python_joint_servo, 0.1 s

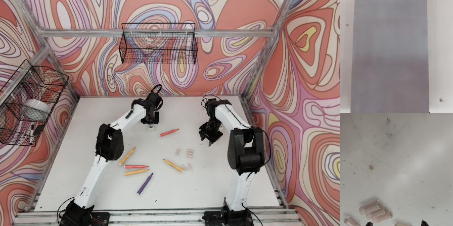R joints 6 113 90 -74 -7 54, 339 -246 83, -13 12 -98, -74 -67 1, 44. L joints -29 152 139 -60 -10 -27, 521 52 18, 34 1 -94, 0 -100 -1, 40. Camera -120 -54 878, 63 -1 -77, -1 -100 0
right.servo_j([0.104, 1.966, 1.571, -1.292, -0.128, 0.934])
right.gripper.move(0.044)
left.servo_j([-0.504, 2.647, 2.428, -1.042, -0.178, -0.469])
left.gripper.move(0.040)

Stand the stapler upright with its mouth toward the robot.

right.gripper.move(0.043)
left.servo_j([-0.503, 2.643, 2.427, -1.035, -0.174, -0.468])
left.gripper.move(0.077)
